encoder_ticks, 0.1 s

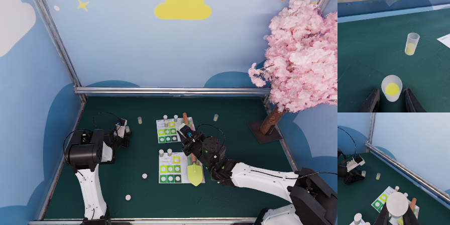R joints 49 83 42 34 15 -18, 327 3 238, 83 55 -12, 55 -77 32, 19. L joints 5 122 44 51 21 11, 475 282 12, 86 -29 -43, -32 -95 1, 38. Camera -129 64 895, 65 -1 -76, 0 -100 1
2611,2995,2525,2440,2218,1845,19,2104,3436,2548,2625,2287,2169,38

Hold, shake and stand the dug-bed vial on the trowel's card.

2734,3114,2594,2326,2416,2163,7,2104,3435,2551,2628,2286,2169,38
